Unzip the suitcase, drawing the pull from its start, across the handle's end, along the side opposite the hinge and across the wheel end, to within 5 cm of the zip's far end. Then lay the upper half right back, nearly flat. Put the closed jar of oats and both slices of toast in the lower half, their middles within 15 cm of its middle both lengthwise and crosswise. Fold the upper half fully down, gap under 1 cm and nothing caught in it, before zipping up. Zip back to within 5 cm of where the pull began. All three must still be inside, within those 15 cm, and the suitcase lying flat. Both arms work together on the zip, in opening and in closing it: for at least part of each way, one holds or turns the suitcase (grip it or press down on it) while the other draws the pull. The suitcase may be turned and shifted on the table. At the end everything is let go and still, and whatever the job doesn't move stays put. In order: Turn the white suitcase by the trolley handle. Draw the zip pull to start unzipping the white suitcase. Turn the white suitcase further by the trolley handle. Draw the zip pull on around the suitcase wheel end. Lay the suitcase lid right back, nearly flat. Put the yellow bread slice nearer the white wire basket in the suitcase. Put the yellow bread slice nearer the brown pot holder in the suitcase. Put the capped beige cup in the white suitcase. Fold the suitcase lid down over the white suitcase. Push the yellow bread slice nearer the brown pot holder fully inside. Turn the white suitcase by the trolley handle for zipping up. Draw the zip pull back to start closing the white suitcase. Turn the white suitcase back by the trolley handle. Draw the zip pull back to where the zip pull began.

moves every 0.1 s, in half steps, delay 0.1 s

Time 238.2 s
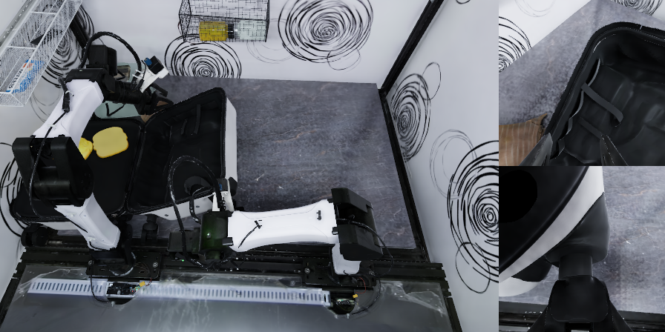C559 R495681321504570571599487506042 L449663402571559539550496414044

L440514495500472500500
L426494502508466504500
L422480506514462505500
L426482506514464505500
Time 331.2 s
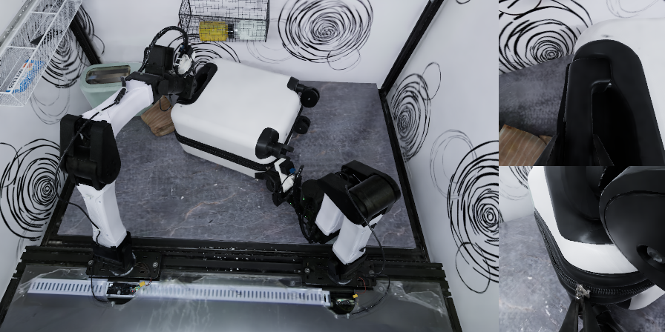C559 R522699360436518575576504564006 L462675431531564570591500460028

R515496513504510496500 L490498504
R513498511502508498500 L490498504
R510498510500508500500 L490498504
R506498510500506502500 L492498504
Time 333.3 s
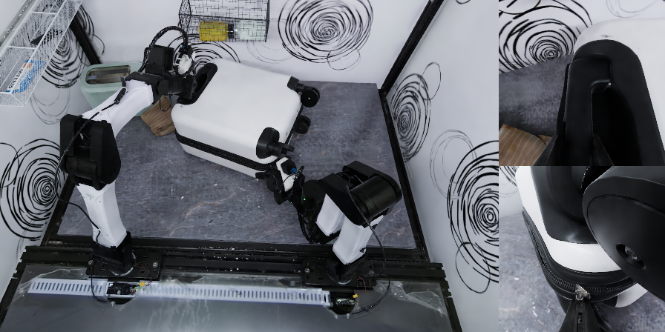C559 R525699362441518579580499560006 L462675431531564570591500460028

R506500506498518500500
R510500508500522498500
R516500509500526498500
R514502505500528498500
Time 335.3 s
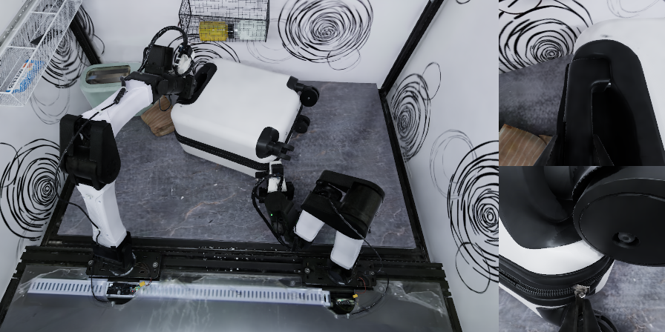C559 R526699363492517598600497508006 L461675431531564570592500460028

R475510485496506498500
R469510485496502498500
R465510486496500500500 L500500500502500500500
R461510488496498500500
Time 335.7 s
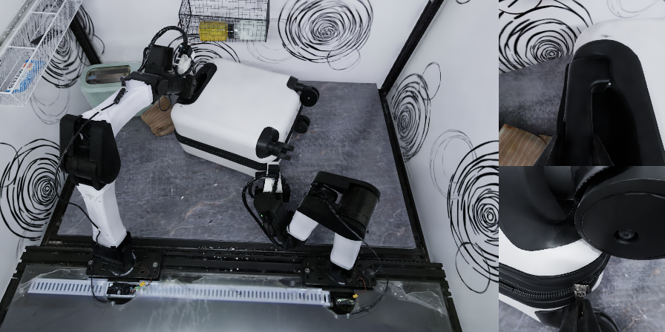C559 R525699362503517599600497497006 L461675431531564570592500460028

R457508488494496500500
R457510490494494500500
R455510490494490502500
R453510490494490502500
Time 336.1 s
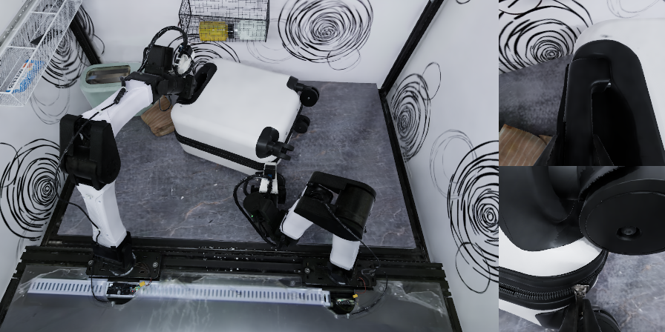C559 R525699362512516598599496488006 L461675431531564570591500460028

R451510490494490502500
R448510492492486504500
R448508492492482506500
R444508495492480506500
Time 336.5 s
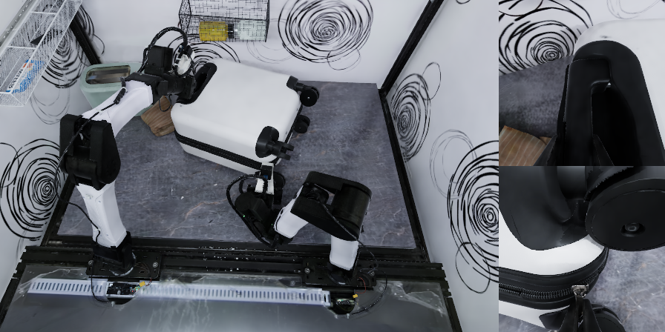C559 R523699362518514597598495482006 L461675432531563571591500459029

R442506495492478508500 L502498496
R444506497492476508500 L502498496
R446506497492476508500 L502498496
R448506496492474508500 L502498496
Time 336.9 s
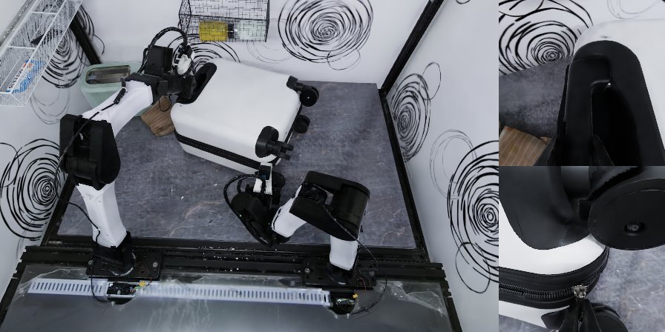C559 R523699362520514597598495481005 L461675432531563571591500459029

R448506496492474508500 L502498496
R448506494492474508500 L502498496
R448506494492474508500 L502498496
R448506496492474508500 L502498496
R452506496492476508500
R458506498492478506500
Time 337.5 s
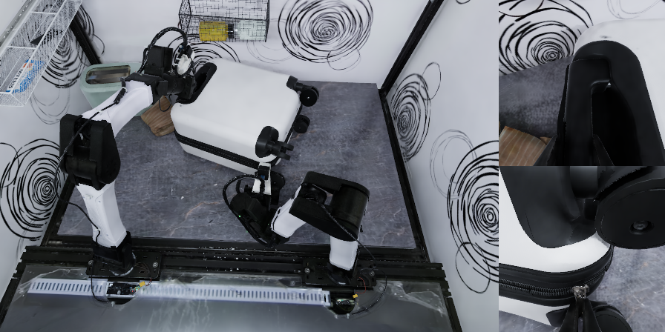C559 R521699361517515597599496483005 L461675432531563571591500459029

R468506500494484506500
R478506501496488504500
R488504501496492504500
R496504500
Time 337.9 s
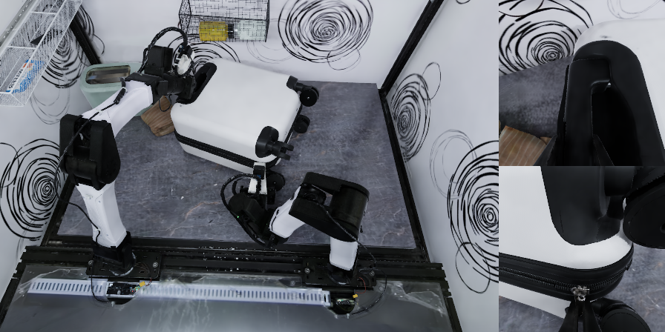C559 R516699361510517598599498490006 L461675432531563571591501460029

hold
R504500500
R508500500
R508500500
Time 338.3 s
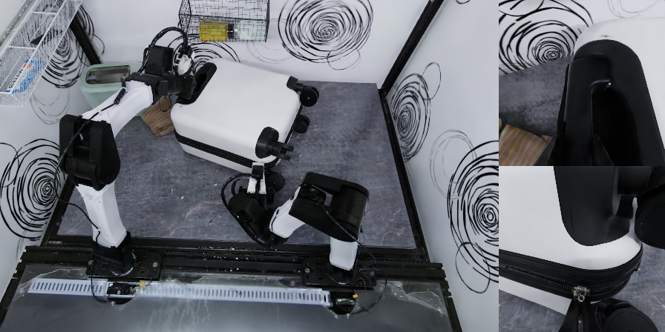C559 R515700361507518598600498493006 L461675431530564571592501460029

R508500500
R508500500
R508500500
R508500500
R508500500
R510498500502500500500 L500500500
R510498502 L500500496500498498500
R512496501502496502500 L498500494500496498500
R512496501 L498500492500494498500
R510492502502492500500 L498502490500492498500
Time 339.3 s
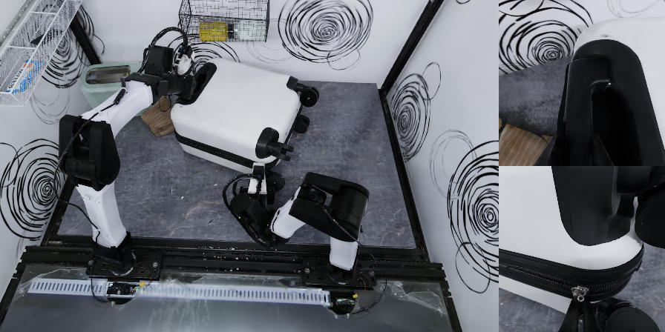C559 R515700361505519598600500495006 L461674431530564571592501460029

R510488504502492500500 L496502490500488498500
R516486505504492500500 L495504486498486500500
R520486507506494500500 L495504484498484498500
R526484509506494498500 L497506482498482498500
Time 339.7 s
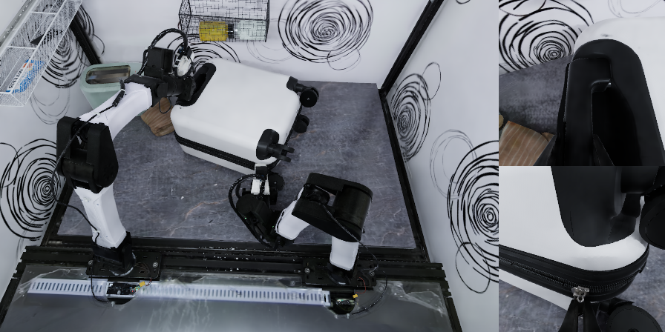C559 R515701361498521598600501502006 L461674429529563572592502461028

R533482510506496498500 L497506480498480498500
R539480512508500498500 L497508478498476498500
R543480514508502498500 L499506476498476498500
R547480516510504498500 L499508472498474498500
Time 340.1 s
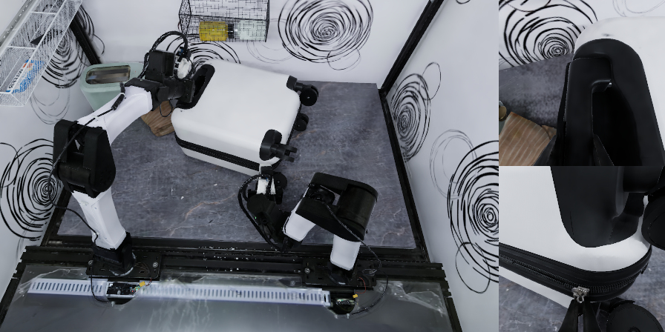C559 R518702361491522597600502508006 L460673426525563573594502466028

R551478518510506496500 L501508470498472498500
R553476521510508496500 L500510468498472498500
R553472521510510498500 L500510468498470498500
R555470523512510497500 L500510468498470498500
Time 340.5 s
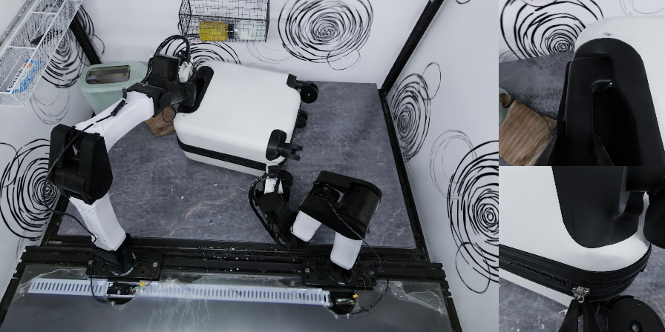C559 R523703362488523597599502512006 L461673422518563576597503475028

R555470523512508497500 L502510464498470498500
R555470525512508497500 L502510462498468498500
R555470527514508497500 L502510462498468498500
R551470528514506499500 L502510460500468498500
